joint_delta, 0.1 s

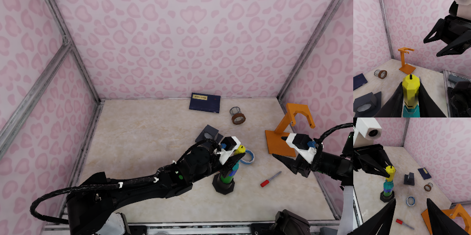R joints -29 49 72 -79 -58 -76, 192 -249 342, 67 60 -44, 74 -56 37, 61. L joints -64 86 52 31 1 0, 208 -130 291, 42 -90 -6, -91 -42 1, 27. Camera -108 85 871, 63 -1 -78, -1 -100 0

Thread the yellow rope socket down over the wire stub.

R500500500500500500501 L499501498500498501473
